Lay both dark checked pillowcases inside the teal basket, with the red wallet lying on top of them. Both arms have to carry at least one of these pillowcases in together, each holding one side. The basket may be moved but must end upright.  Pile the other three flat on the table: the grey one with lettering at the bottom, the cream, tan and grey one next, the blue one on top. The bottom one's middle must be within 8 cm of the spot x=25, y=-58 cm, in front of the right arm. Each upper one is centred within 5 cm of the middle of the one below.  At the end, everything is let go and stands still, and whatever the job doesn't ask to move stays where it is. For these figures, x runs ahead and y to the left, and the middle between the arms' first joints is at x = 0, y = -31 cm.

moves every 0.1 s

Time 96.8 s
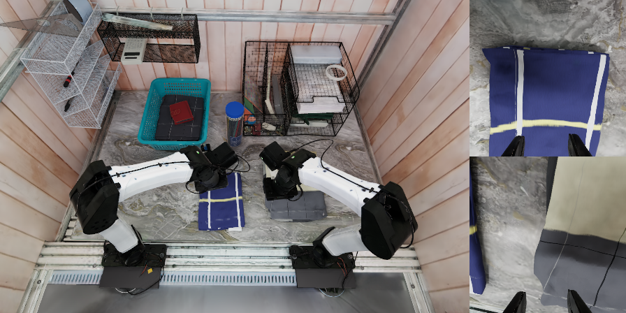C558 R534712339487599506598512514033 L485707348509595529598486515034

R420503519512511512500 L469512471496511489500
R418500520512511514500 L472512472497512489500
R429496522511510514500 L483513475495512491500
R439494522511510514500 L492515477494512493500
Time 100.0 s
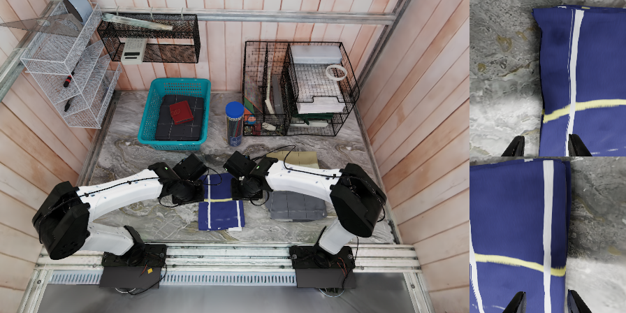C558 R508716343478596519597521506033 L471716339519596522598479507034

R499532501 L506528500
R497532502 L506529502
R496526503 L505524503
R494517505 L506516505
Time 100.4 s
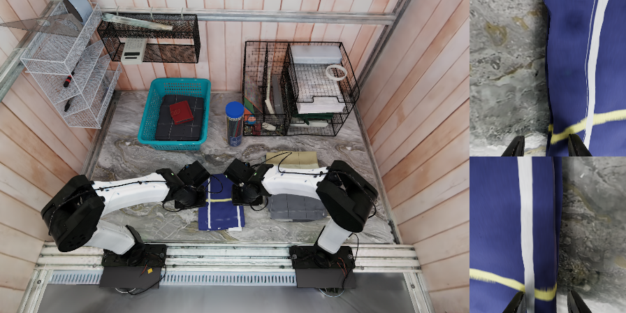C558 R509726342480596517598520506033 L471724338517596521598481507034

R494513505502500503500 L505513505
R495511504 L504510504
R497510502 L503509503
R498509502500500500466 L502507502500501500466
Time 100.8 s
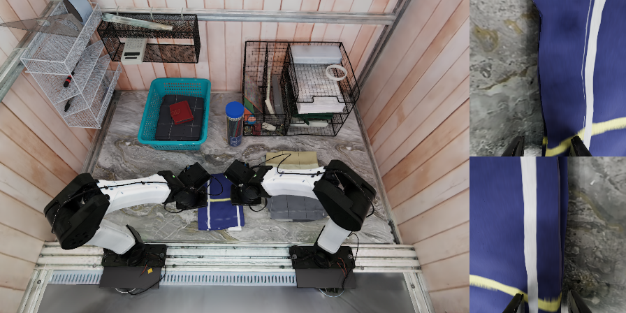C558 R508727343477595519597522506033 L472726339519596522598479506034

R500509500499500499466 L501506501500501500466
R503511498498500498486 L499507498498501501485
R500510497498500499492 L502506498498501499492
R500509497498500499492 L502506497498501499492
R500509498498500499492 L503506498498501499492
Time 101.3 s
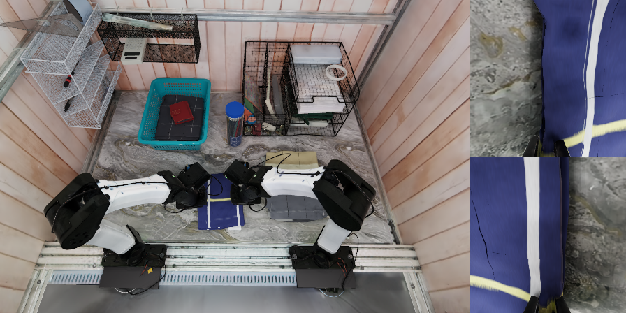C558 R508727344478595520597522507009 L472726340518595524598480507009

R500509498 L502506498
R500509498 L502505498
R500509498 L502505498
R500509498 L502505498
R500509497 L502505498
R500509497 L502505498
R500509498 L502505498
R500509498 L502505498
R499504497 L503501498
R498500497498500500492 L504497498
R492481500499500503492 L510480502500500496492
R485463502501499507492 L516463505502499493492
R484449502501499508492 L518450505502499492492
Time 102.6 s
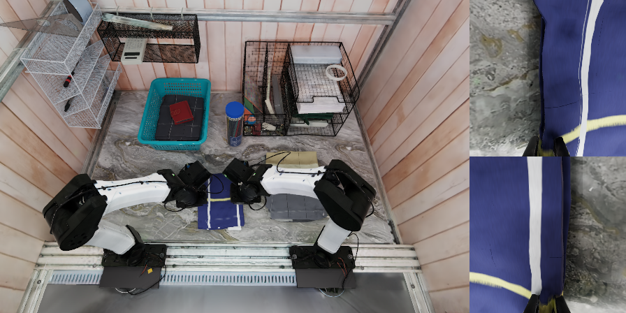C558 R507724344478595520597521507009 L473722340519595525597479507009

R483439501501498510492 L519444504502499491492
R487435499500499509492 L515445501500499493492
R495438496499499507492 L509450496498499497492
R510443496498500504492 L513457495495499500492
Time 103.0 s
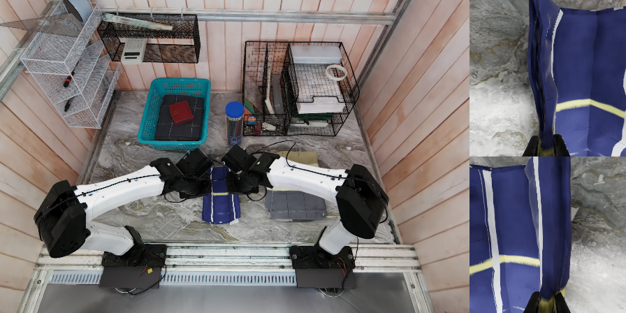C558 R503707346469593522595529508009 L479706342526592528595471507009

R521445498498500503492 L518462496494500502492
R540456500 L532468501495501502492
R555467503497500500492 L542475506495501502492
R565479506 L552483509496501502492
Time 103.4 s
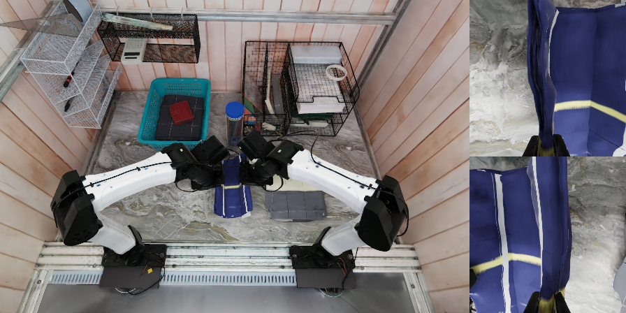C558 R515694348468592522595532505009 L492695345527593525595471506009

R568489508499498498492 L557489511497500502492
R568497509499497498492 L560494512497500502492
R565499509500496499492 L561497513497500502492
R563502511500495500492 L561499515
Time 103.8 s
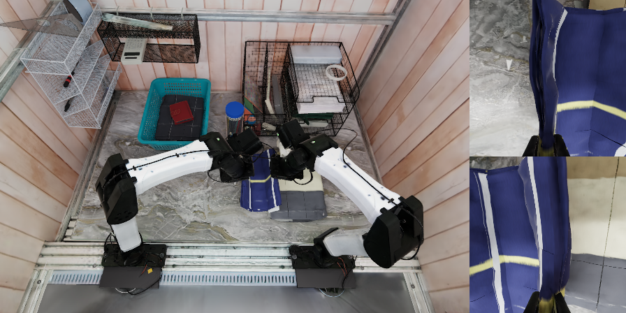C558 R539694352473594521596528499009 L514694350527593524596471505009

R560505511499494500492 L559500514498500502492
R557508511499493501492 L556505513498500503492
R554511510500492501492 L552510512498500503492
R548517508500492501492 L543518510498500504492
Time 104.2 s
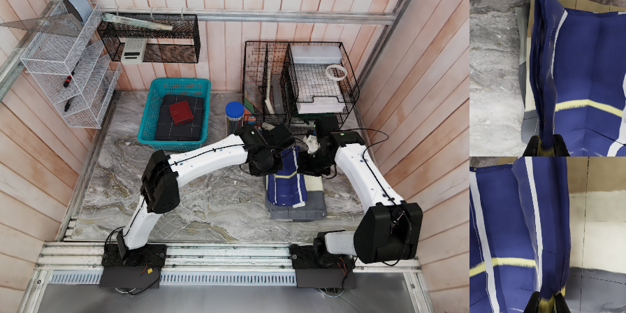C558 R561698357475595520596526495009 L536696355529593523595470503009

R541521506500491501492 L535524508498500506492
R528527504501491501492 L520531505498500507492
R520531504502492500492 L510535505499499507492
R512532503503494500492 L497536503499499508492
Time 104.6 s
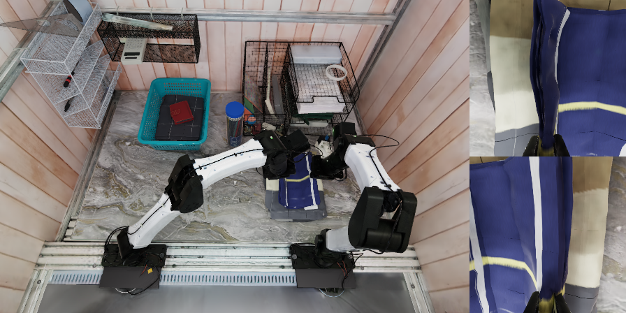C558 R573708357477596517597524498009 L544705356524595520597475502009

R509529505503495499492 L495534505500498507492
R508524505503497498492 L493532505501498507492
R507521505503497497492 L492532506502498506492
R506515504503498497492 L494527506502499505492
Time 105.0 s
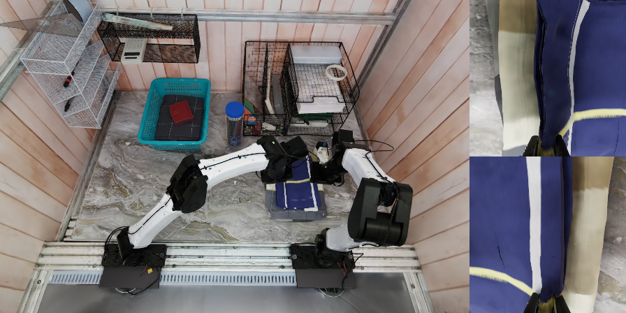C558 R575717358479596517598521501009 L542714355517596520598482503009

R505511503503498498492 L497522506502499504492
R502505503 L502511506
R500502502 L503508506
L502508505
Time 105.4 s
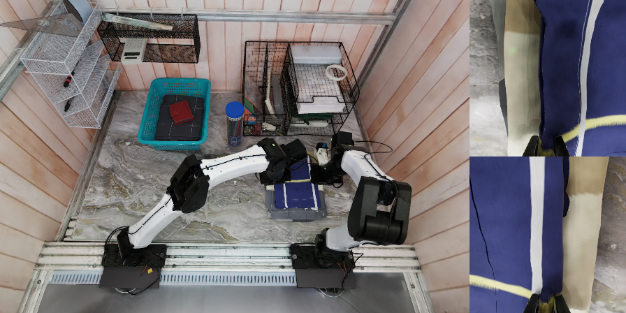C558 R576719359481596519598518503009 L541716356516596521598483504009

L501508504
L501508504
L501508503
R498500499 L501507503
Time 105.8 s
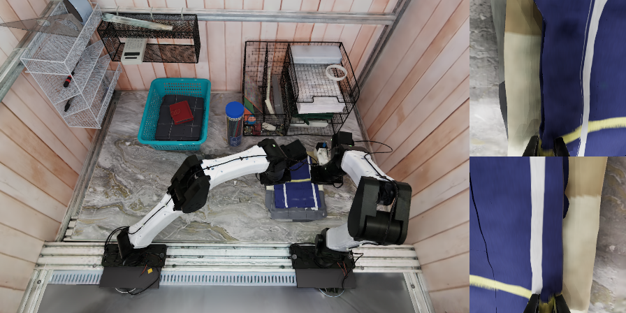C558 R577719359482596520598518503009 L541717356515597521599483504009

R498500498 L501504503
R498500498 L502500503
R497500498 L502498502
R497500498 L503498502
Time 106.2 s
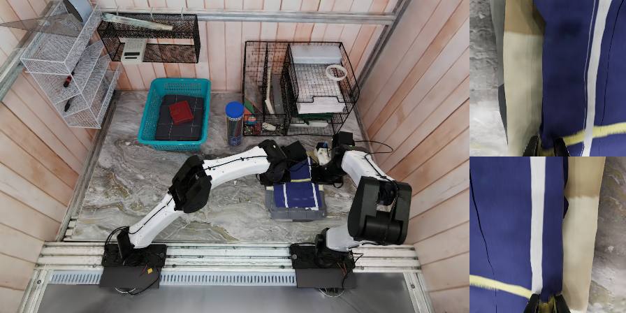C558 R577719359482596520598518503009 L541718356514597521599485504009

R497500498 L502498502
R497500498 L502498502
R497500498 L502498501
R497500498 L502498501
R498500498 L502498501
R499500498 L502498501
R499500498 L502498501
R499501498 L502498501
L502498501
L502498500
L502498500
L502498501
L502498501
L502498501
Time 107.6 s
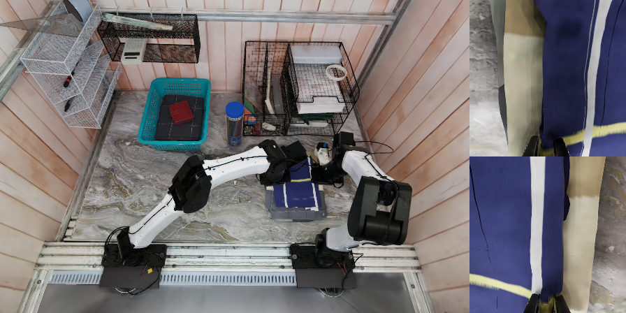C558 R577719359481596520598519502009 L541718357514597521599485504009

R499500500500500500526 L502497500500500498526
R499500500500500500526 L502495501500500498526
R501492502501500499520 L501488500501500498521
R505483508504501497500 L494482496499500500500
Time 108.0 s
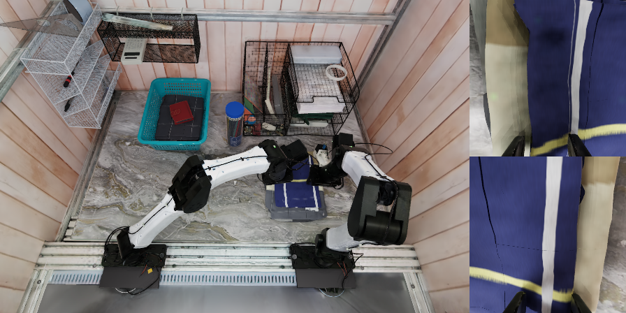C558 R575719357477596517597523502033 L544717358519595524598479503034

R508469511506501496500 L491468495500500499500
R510455514508501495500 L488454495501500498500
R514446512508501494500 L476445491501501498500
R517446505507501494500 L465438488
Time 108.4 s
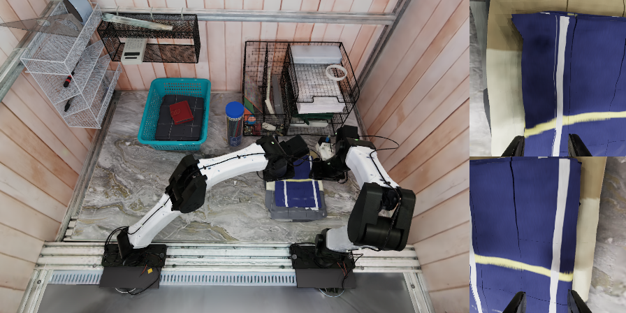C558 R575710359478595520597522503033 L545711359523594526597475503034

R523452495504502493508 L447443483499502501508
R528457488502503492508 L435454481497503504508
R530459486502502491508 L426469479496503507508
R531460485501502490500 L427474479495504507500
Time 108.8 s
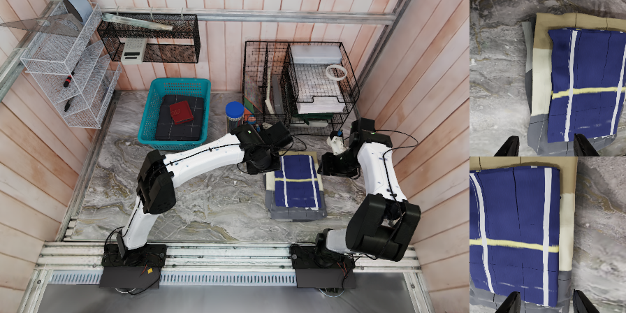C558 R581697356480595522598521500043 L529691356527592528596471502044

R531464484500501489506 L430479476495505508506
R531468484500501489500 L433481476494505508500
R527477486499501490500 L445495477493505510500
R522483488498500491500 L455509479491505512500
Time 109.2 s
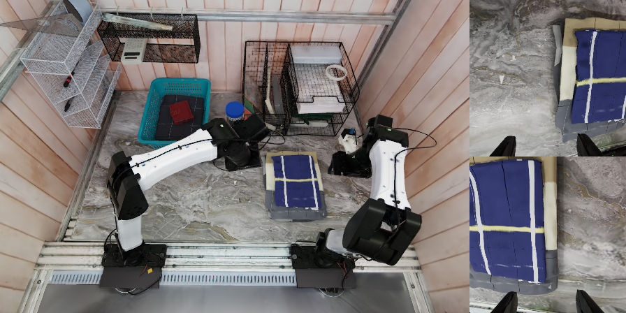C558 R587690351482596520598518498048 L514684355527592528596472500048

R517487493499500491500 L468515481491504511500
R515489497501500492500 L475515482491504510500
R514491501502500492500 L479510483492503508500
R514491502503500492500 L480508484493502507500
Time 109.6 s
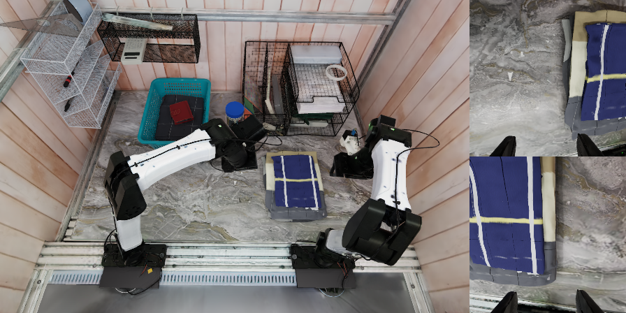C558 R587689349482597517598518498048 L512686354525593526597475499048

R514491503503500492500 L480508485493502507500
R514491504503501492500 L480508485494502507500
R512492504503501493500 L482506486494501507500
R508495502502501495500 L486501489496501505500
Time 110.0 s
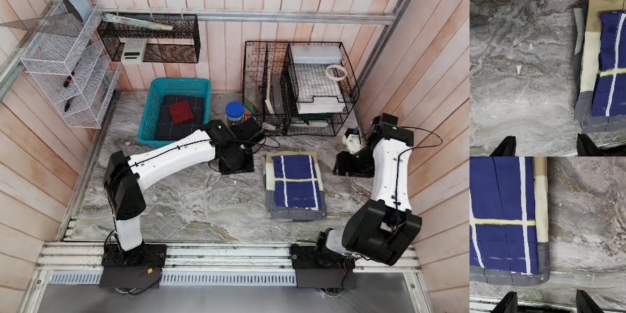C558 R590687350487597518599514498048 L509688351520596521598480499048

R505497501502500497500 L491498493498500503500
R503498502 L495497496
R501499502 L498499498
R500499503
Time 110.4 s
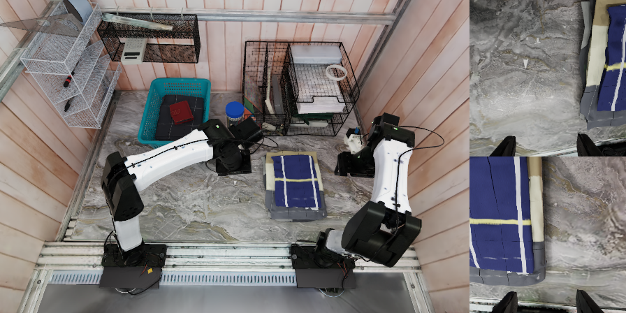C558 R591687350489598519599511498048 L507687350519596520598481499048

R500500502
hold
hold
hold
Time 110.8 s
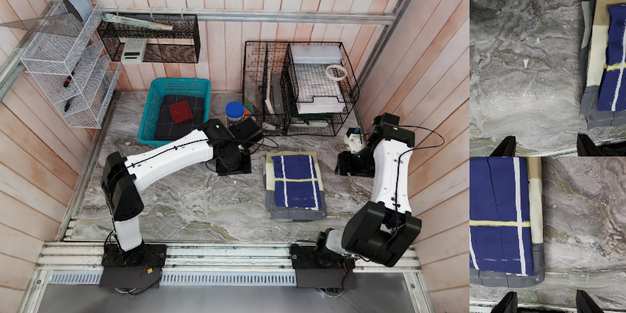C558 R591687350490597520599511498048 L507687350519596520598481499048

L501501502
L501501502
hold
hold
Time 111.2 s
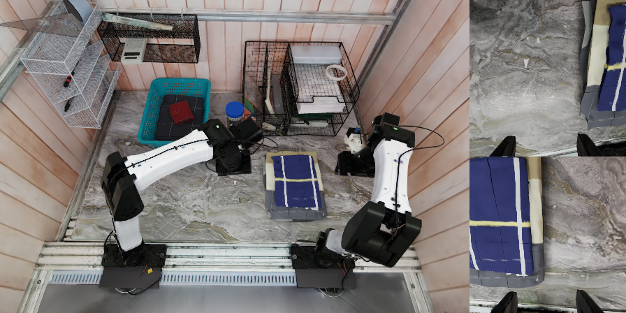C558 R591687350490597520599511498048 L507687350518596520598481499048

hold
hold
hold
hold
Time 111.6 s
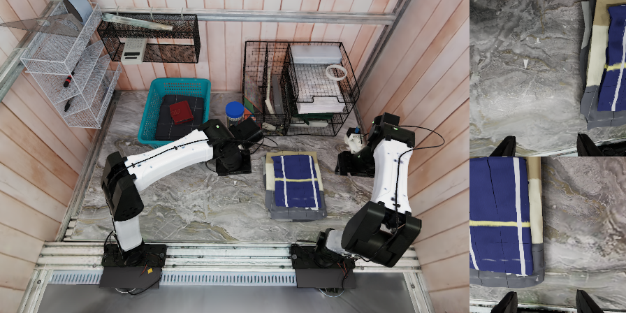C558 R591687350490597520599511498048 L507687350519596520598481499048

hold
hold
hold
hold
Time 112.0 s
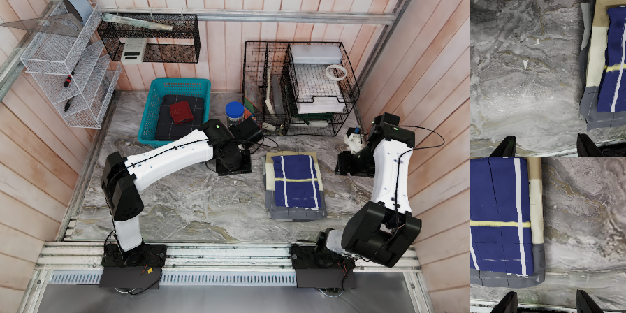C558 R591687350489597520599511498048 L507687350519596521598481499048

done
